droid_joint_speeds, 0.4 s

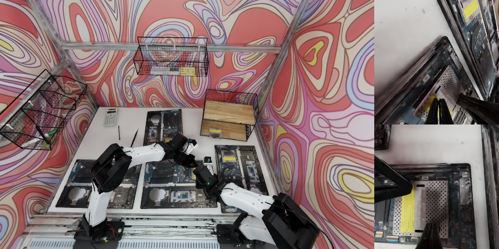R joints 43 73 26 -10 18 37, 240 -152 32, 60 12 -79, 4 -99 -11, 0. L joints -45 122 82 -17 32 -22, 298 -111 41, -5 -70 -72, -49 -61 62, 0. Camera -85 -71 846, 64 1 -77, 2 -100 1

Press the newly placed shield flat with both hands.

[-0.01, 0.05, -0.08, 0.15, -0.01, -0.02, 1.00, 0.00, 0.03, -0.04, 0.07, 0.00, 0.00, 1.00]
